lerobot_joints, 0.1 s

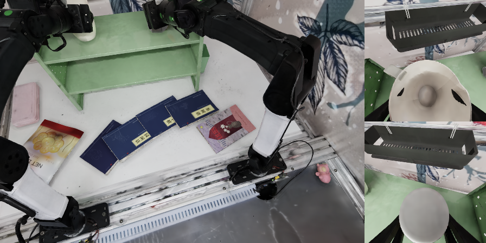R joints 30 99 99 -26 14 6, 478 -93 336, 87 20 -44, 22 -97 1, 59. L joints -19 100 106 -33 -1 -1, 496 139 349, 83 -26 -49, -30 -95 0, 82. Camera -126 7 714, 47 -15 -87, -29 -96 0
{"right_j1.pos": 29.7, "right_j2.pos": 98.6, "right_j3.pos": 98.8, "right_j4.pos": -26.3, "right_j5.pos": 14.1, "right_j6.pos": 6.2, "right_grip.pos": 64, "left_j1.pos": -19.2, "left_j2.pos": 100.4, "left_j3.pos": 105.8, "left_j4.pos": -33.4, "left_j5.pos": -1.0, "left_j6.pos": -0.9, "left_grip.pos": 89}

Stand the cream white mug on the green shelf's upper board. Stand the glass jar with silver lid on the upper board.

{"right_j1.pos": 29.6, "right_j2.pos": 98.4, "right_j3.pos": 99.1, "right_j4.pos": -27.1, "right_j5.pos": 13.9, "right_j6.pos": 6.2, "right_grip.pos": 44, "left_j1.pos": -19.1, "left_j2.pos": 100.3, "left_j3.pos": 105.9, "left_j4.pos": -33.4, "left_j5.pos": -1.1, "left_j6.pos": -0.7, "left_grip.pos": 65}
